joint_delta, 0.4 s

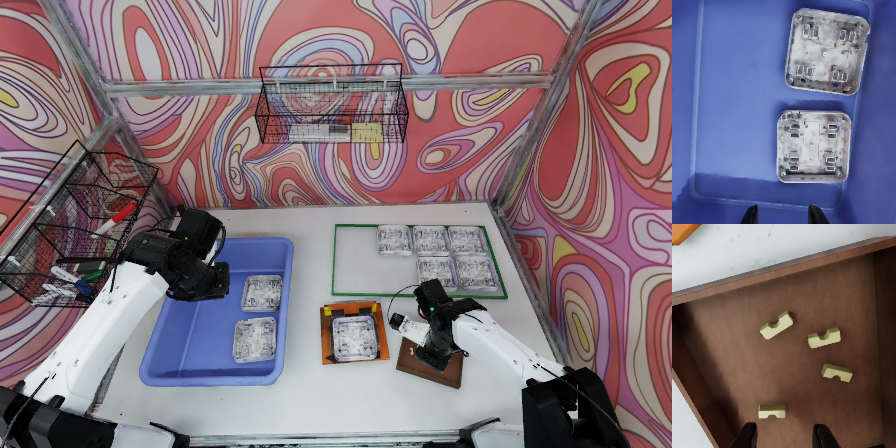R joints 16 77 42 -50 3 -40, 209 -255 48, 10 -4 -99, 82 -56 10, 27. L joints -18 83 87 -76 -7 -23, 290 229 229, 31 2 -95, 11 -99 1, 25. Camera -100 -44 873, 66 1 -75, -1 -100 -3

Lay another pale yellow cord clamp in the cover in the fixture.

R498601514499499521501 L484597492522515122501
